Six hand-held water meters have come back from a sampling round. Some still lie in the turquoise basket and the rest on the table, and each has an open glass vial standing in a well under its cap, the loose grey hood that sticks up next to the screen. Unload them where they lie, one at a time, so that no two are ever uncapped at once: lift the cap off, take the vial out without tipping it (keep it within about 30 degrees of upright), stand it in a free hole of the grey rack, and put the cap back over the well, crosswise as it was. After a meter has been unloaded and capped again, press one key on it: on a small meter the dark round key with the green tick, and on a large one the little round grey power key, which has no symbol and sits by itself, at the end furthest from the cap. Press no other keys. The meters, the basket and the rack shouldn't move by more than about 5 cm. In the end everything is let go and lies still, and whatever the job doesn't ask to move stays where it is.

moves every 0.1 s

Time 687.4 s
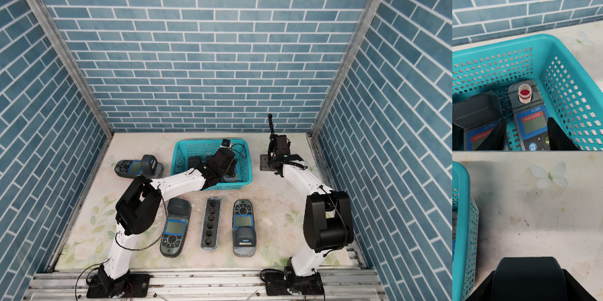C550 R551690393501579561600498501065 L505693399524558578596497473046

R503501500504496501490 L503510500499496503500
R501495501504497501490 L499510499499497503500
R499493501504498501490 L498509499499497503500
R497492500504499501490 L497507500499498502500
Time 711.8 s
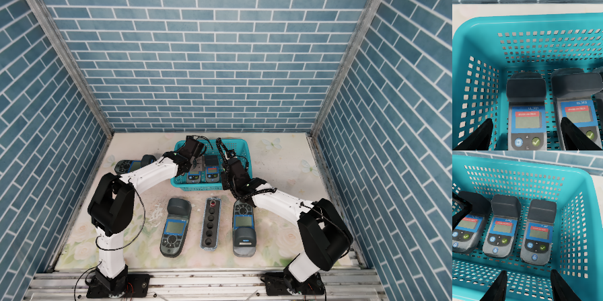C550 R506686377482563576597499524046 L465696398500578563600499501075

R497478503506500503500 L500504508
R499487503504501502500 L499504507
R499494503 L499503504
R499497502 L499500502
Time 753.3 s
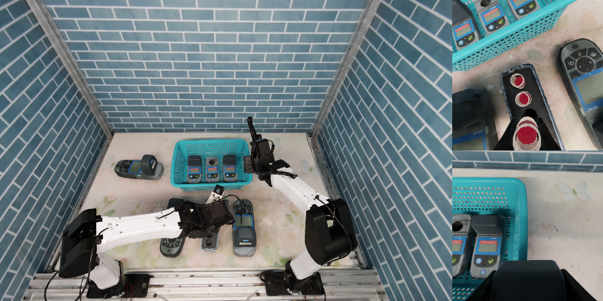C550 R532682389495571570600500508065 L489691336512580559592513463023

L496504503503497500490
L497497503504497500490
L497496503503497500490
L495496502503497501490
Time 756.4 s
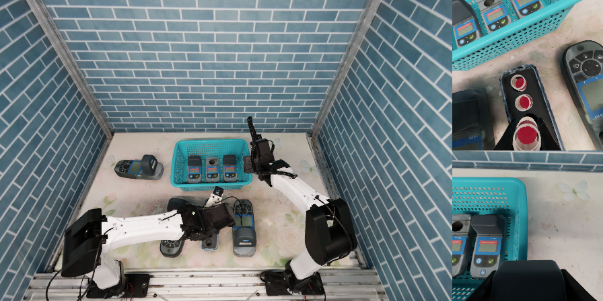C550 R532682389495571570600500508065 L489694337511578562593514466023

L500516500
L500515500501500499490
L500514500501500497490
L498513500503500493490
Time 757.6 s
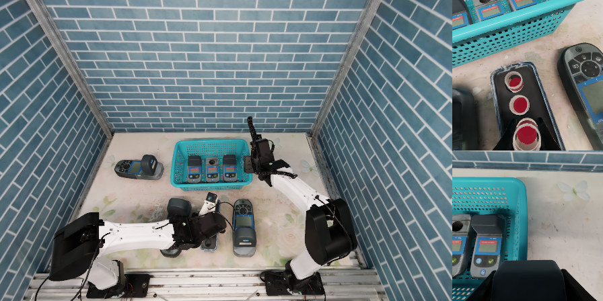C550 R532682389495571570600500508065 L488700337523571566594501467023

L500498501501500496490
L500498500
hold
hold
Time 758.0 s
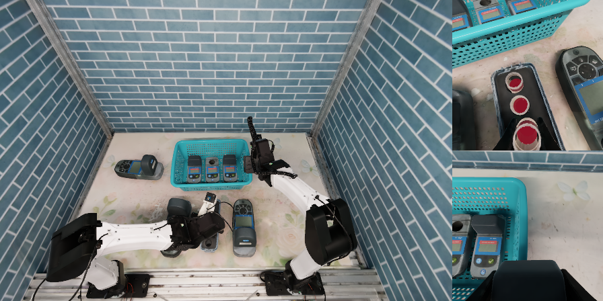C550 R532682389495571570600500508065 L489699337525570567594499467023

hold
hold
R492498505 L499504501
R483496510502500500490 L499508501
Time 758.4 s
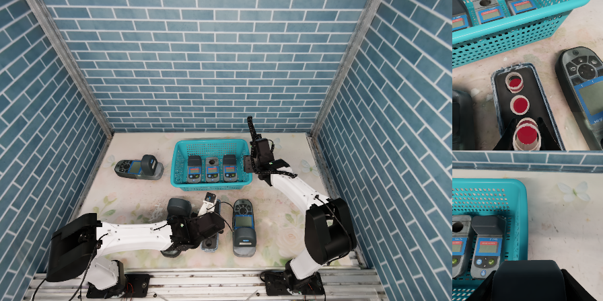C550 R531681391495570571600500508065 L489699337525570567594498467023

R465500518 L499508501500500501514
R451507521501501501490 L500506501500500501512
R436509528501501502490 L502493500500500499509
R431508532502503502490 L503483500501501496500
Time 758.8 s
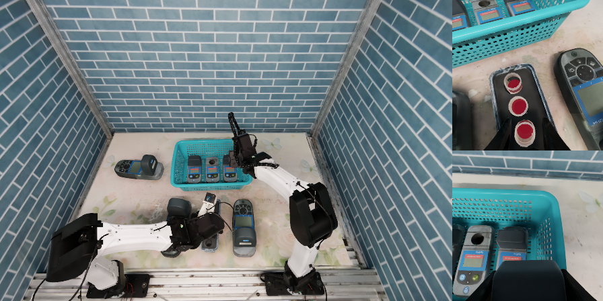C550 R514683399492570571599500511065 L489699337527568568594496467035

R430509533502505502490 L504471497502501496500
R432514530501505501490 L505462495502501495500
R444524523499506500490 L497461496500500498500
R455531518498506499490 L488463498499499501500
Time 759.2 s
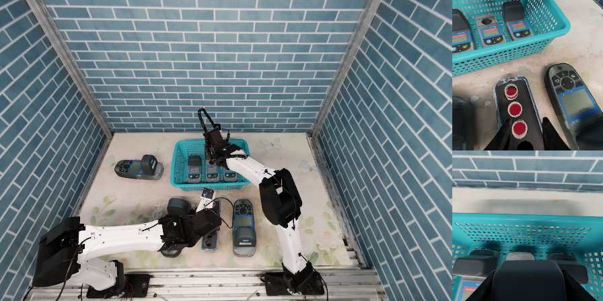C550 R489687411489567574599503511065 L490688336532564570594490466035

R476547507495506497490 L467475512496497506507
R492558498494505495490 L451486526494496509507
R502551493495504495490 L439486543493496510511
R504539495497503497490 L439481549493498508507
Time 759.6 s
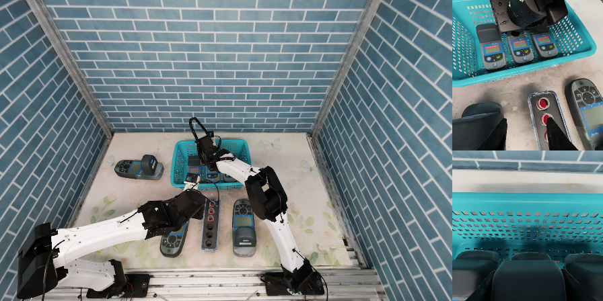C550 R485702412494571570600500509065 L474680348523567571597491477046

R502524497500503498490 L442488550491501509511
R501516498 L445497551489503509507
R501512497 L446504550487505509511
R501512496 L446507550487506508507
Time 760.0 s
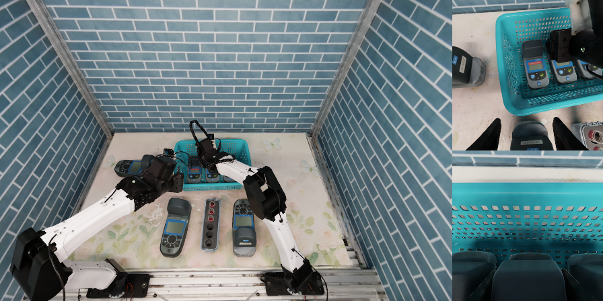C550 R485704412494570571600501508065 L451676367512573568599495487060

R502512495 L447507550487506506509
R502512495 L448505550489506504506
R502512494 L449508550489505503507
R502513494498501498490 L449511550489505502500
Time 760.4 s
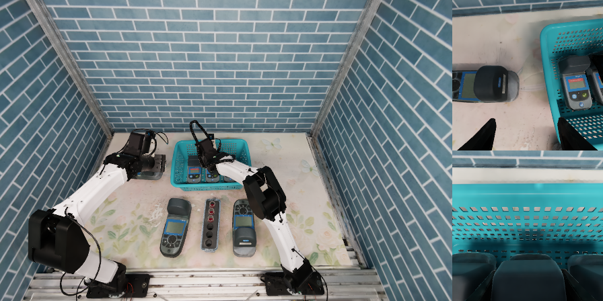C550 R485705412494570571600501507065 L429677386505579562600499493069

R502512494 L457517542489505501500
R501508496 L464520535489505500500
R501503498 L478521521490506500500
R501501499 L486519514491506499500
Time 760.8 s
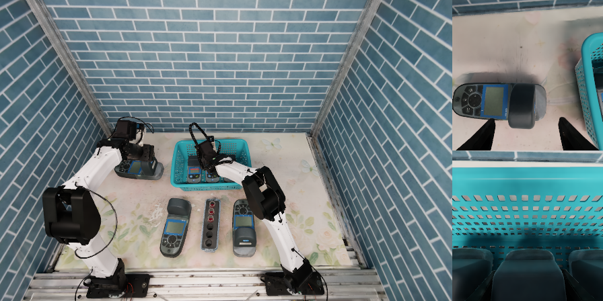C550 R485707411495570571600500507065 L415682398503583555600500494070

L494517505492505499500
L496515502493504498500
L500511501495504498500
L502508501496503498500
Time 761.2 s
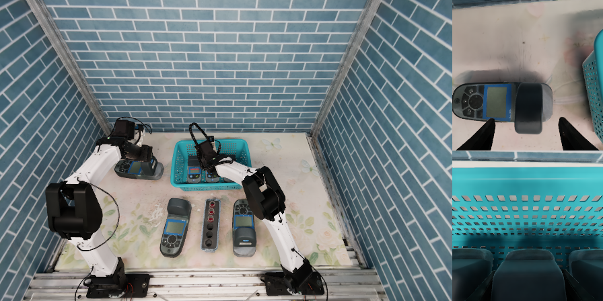C550 R485707411495570571600500507065 L413685399503585552600500493070

L503505501497503498500
L503505501497503498500
L503505501497503498500
L503505501497503498500
L502505500497502499500
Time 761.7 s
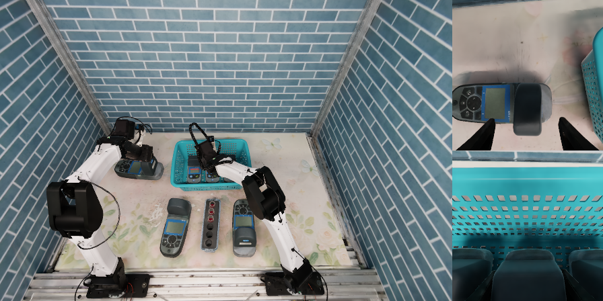C550 R485707411495570571600500507065 L413686399505586551600499492070

L501503499
L501502499
hold
hold
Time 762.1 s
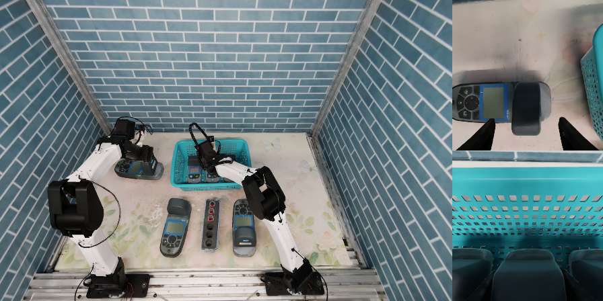C550 R485707411495570571600500507065 L413686399506587549600499491070

hold
R500501499500500500514
R500501499500500500513
R500473497503500502510
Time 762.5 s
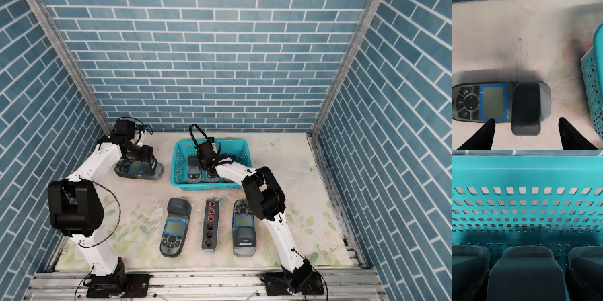C550 R486709410496572570600499507076 L413686399506587549600499491070

R498440497507500505500
R496417495509500507500
R494397493512500509500
R496415488507501508494
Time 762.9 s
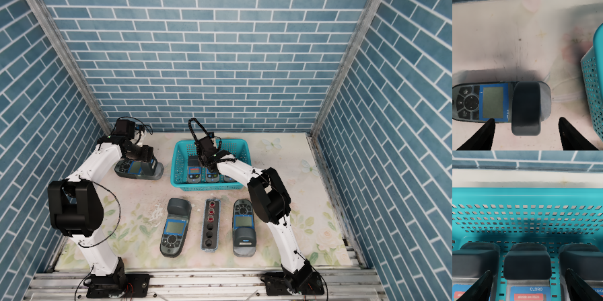C550 R485694408494570572600501508075 L413686399506587549600499491070

R501445482500501506494
R510483470488501502486
R515507460478500500486
R514518458475500500486
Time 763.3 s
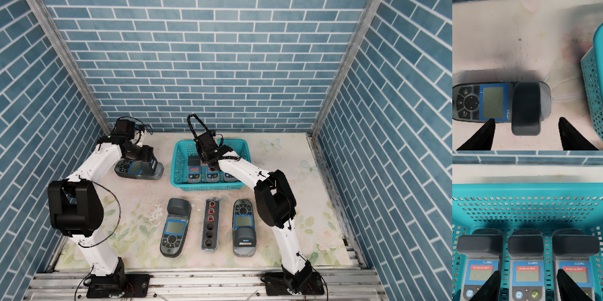C550 R488692400495578563600501507058 L413686399506587549600499491070

R513520459476500501486
R508525472482500501486
R505534482487500500486
R501527491492500501486
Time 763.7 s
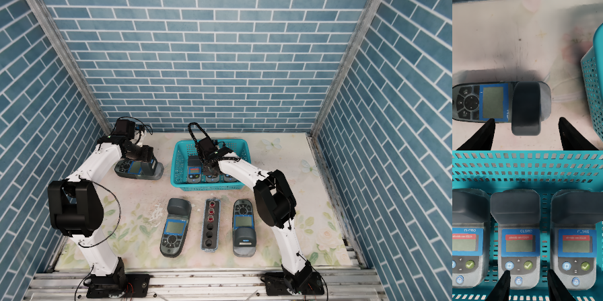C550 R491701390497588547600499508037 L413686399506587549600499491070

R499520497496501501486
R497511502498501502486
R497503504500501503486
R497500505501501504487
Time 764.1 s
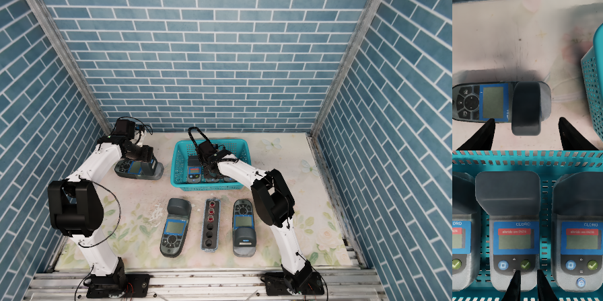C550 R491705389499590544600498507015 L413686399506587549600499491070

R496499504501501504489
R496499504501500503492
R496498505501500503495
R497497505501500503500
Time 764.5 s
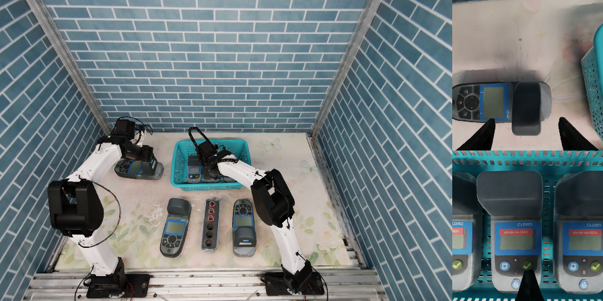C550 R490705389497590544600499507000 L413686399506587549600499491070

R498498504
R499498503
R500498503
R500499502
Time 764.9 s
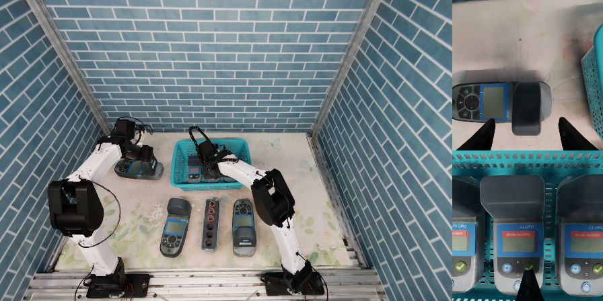C550 R490705390496589545600501507000 L413686399506587549600499491070

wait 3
R500503501499500499500 L502505502
R499507502 L503511504500501500500
R500511501498500498500 L503522504
R501512499497500498500 L502531503
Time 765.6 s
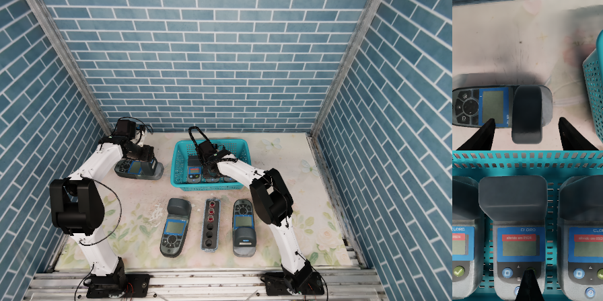C550 R490707391496590544600500507000 L413689401506586550600499491070

R501510499498500498500 L501533499499501500493
R501508499 L501530497499501500493
R501506497498500499500 L502521498500501499486
R499507495 L502515498500501499490
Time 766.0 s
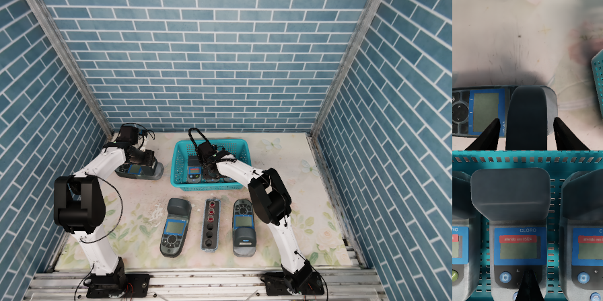C550 R490709391497590543600500507000 L413695401506586550600499491057

R499506495 L502512498499501500495
R500507495 L502512496
R500506495 L501511494
R500506495 L502510493
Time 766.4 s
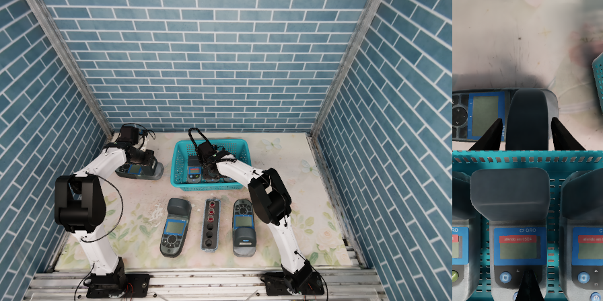C550 R490709391497590543600500507000 L413696402506586551600499491054

R500507495 L501509493
R500507495 L501509493
R500506496 L501508494
R501506496 L501505496
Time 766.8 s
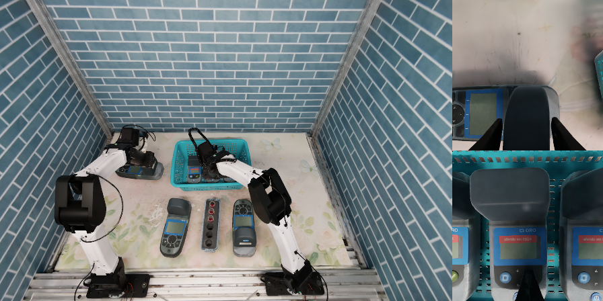C550 R490709391497590543600500507000 L413698401506587549600499491054

R501506497 L501502498
R502506497
R502505497
R502505497
R502505497
R501505497
R501505497
R502505497
R501505497
R501505497
R502505497
R498472502503500502500 L501499500500500500493
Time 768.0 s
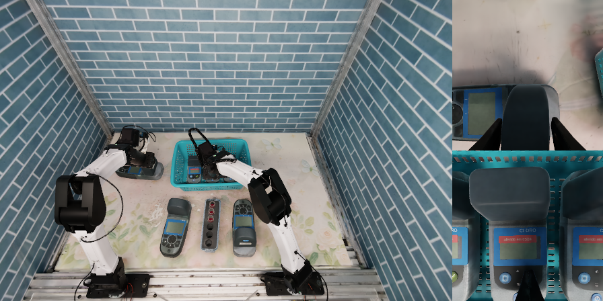C550 R490709391497590543600500506000 L414699400506587549599499490053

R495440506508500506500 L501499500501500500493
R500426502508498506507 L501499500501500500486
R505414499508496506507 L501499500501500500486
R521423483505489503520 L500472503505499500486
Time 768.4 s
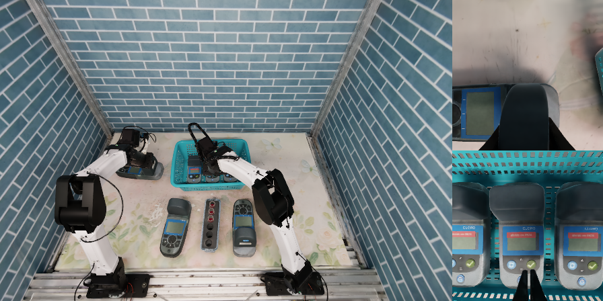C550 R490699390494590544600502508008 L414699400506587549599499490041

R534438469502482499516 L500447505510499499486
R546453458500475497528 L500430504510499499493
R549461455500470496520 L500418504510499499493
R546466456501466498529 L500418501507500500493
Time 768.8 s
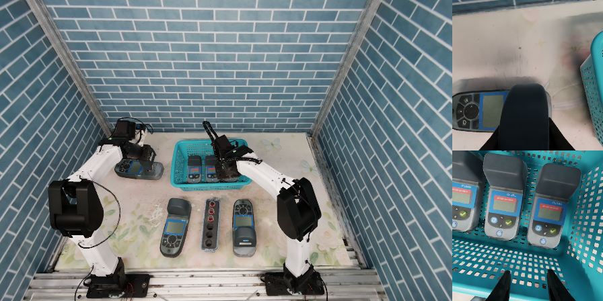C550 R504690377489592538596500528043 L414683402506583555599500490041

R542468456502463499518 L499429494
R539475457503462499521 L499462475498500500490
R538482457503462498512 L500491459494499500490
R531492462502466498510 L500521440493499500490
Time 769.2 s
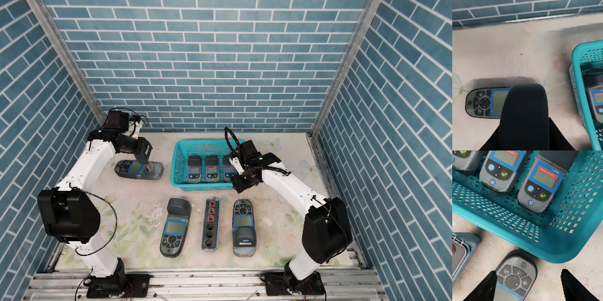C550 R520687363481593531583499556069 L414673396506583555599499489041

R525498468501470498500 L500534433495499500490
R516500477501476499500 L500545438
R510499483501481500500 L500548452504499500490
R506496489502486501500 L500553477505499500490
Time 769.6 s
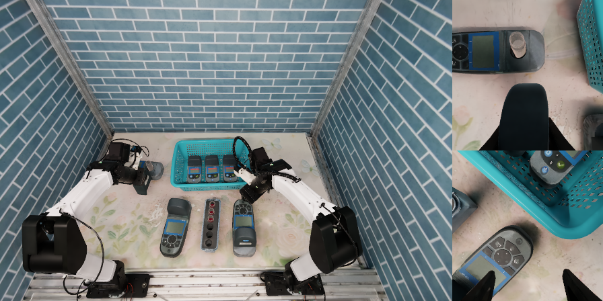C550 R526692356478595522570499572071 L414693371507589545599499489041

R503493493502489502500 L499557494504499500490
R501489496503493502500 L499541510506498500490
R500486498504495503500 L499527515506498500490
R500486498503496502500 L499511517507498500490
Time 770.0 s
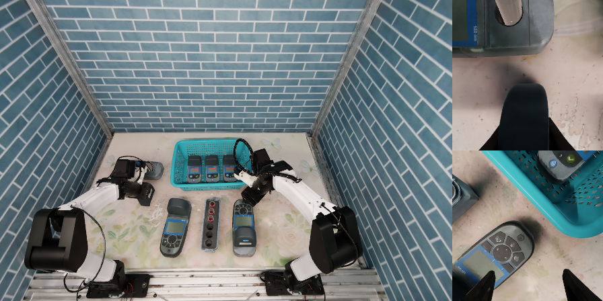C550 R527694355477595520566500575071 L415709369507589545599498489041

R500486498503497502500 L499504515507498500490
R500485499504498502500 L499502510505498500490
R500485499504498503500 L499502506
R500486500503499503500 L498501504
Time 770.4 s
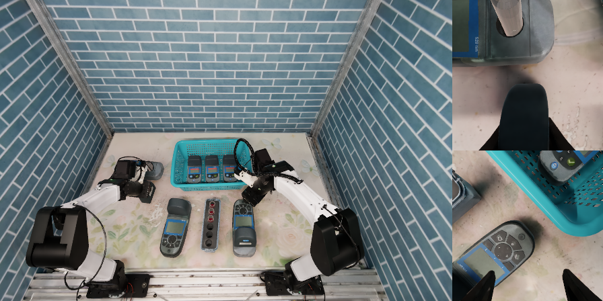C550 R527692354476595521565499576071 L415709371507587549599499488041

R499490500 L498501503
R499495501 L498502502
R498497502 L498502501
R498497502 L498501501
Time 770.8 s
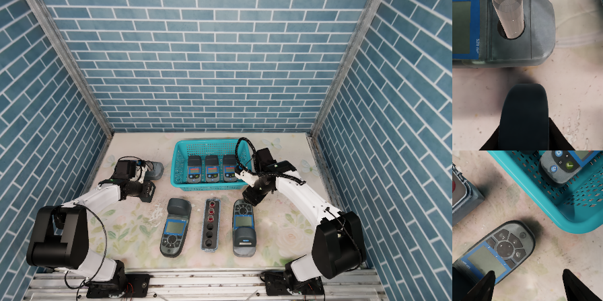C550 R527690354475594522564500577071 L415709372506587549599499490041

R499498502
hold
hold
hold
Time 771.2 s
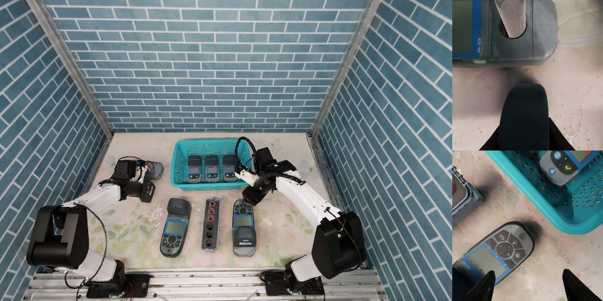C550 R527690354474594522564499577071 L414710372506587549600499490041

L499500500500500500524
L499500500500500500524
L498478504504500500517
L498457508509500500500
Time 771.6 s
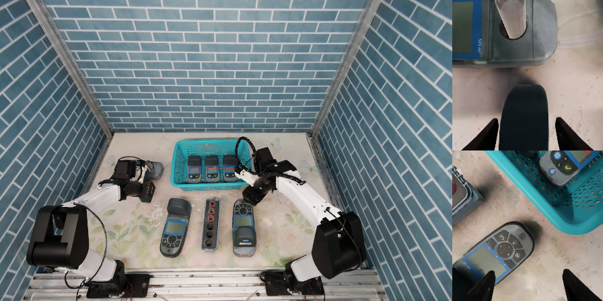C550 R527690354474594522564499577071 L414709372506587550600499490063

L498442501508500500500
L498434494507500500500
L498453492501501500500
L498478491494501500500
